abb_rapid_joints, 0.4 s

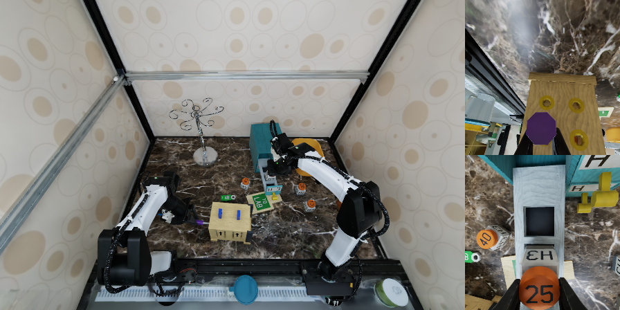R joints 27 102 89 -56 1 23, 371 -118 159, 32 15 -93, 9 -99 -13, 36. L joints -2 74 50 -74 31 -85, 161 217 119, -13 -51 -85, 99 -9 -10, 17. Camera -137 68 883, 65 0 -76, 0 -100 1
T_ROB_R: MoveAbsJ [27.0,102.0,89.0,-55.7,0.9,23.1], vmax, fine, tool0;
T_ROB_R: g_MoveTo 35.6;
T_ROB_L: MoveAbsJ [-1.8,74.3,49.9,-74.3,30.5,-85.2], vmax, fine, tool0;
T_ROB_L: g_MoveTo 17.5;

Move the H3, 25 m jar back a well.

T_ROB_R: MoveAbsJ [28.6,111.7,103.0,-73.1,5.4,24.0], vmax, fine, tool0;
T_ROB_R: g_MoveTo 24.6;
T_ROB_L: g_MoveTo 0.0;
